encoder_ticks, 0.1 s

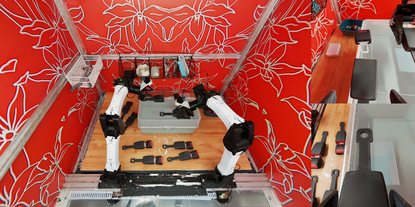R joints 16 106 99 -68 -49 -68, 345 -79 229, -3 77 -63, 100 2 -3, 63. L joints -8 130 139 -72 61 62, 469 90 283, 10 -90 -42, -100 -9 -3, 69. Camera -129 66 887, 65 0 -76, 0 -100 0
2228,3256,3177,1272,1489,1271,63,1954,3531,3633,1234,2746,2753,69

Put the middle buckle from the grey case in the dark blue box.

2227,3239,3162,1286,1505,1281,22,1954,3531,3633,1234,2746,2753,70
